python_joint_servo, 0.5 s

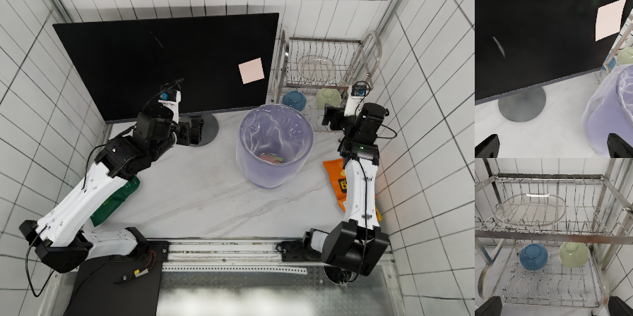R joints -17 72 65 -11 -16 -5, 407 -385 318, 95 -1 -31, -1 -100 0, 93. L joints -41 72 86 -45 -20 -20, 312 109 366, 83 -28 -48, -25 -96 13, 92. Camera -139 -42 955, 48 0 -88, 0 -100 0
right.servo_j([-0.300, 1.259, 1.127, -0.198, -0.280, -0.082])
right.gripper.move(0.093)
left.servo_j([-0.724, 1.253, 1.501, -0.781, -0.347, -0.347])
left.gripper.move(0.092)

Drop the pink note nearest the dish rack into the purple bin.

right.servo_j([0.207, 1.302, 1.468, -0.591, 0.135, -0.029])
left.servo_j([-0.243, 0.987, 1.347, -0.822, 0.020, 0.004])
left.gripper.move(0.093)
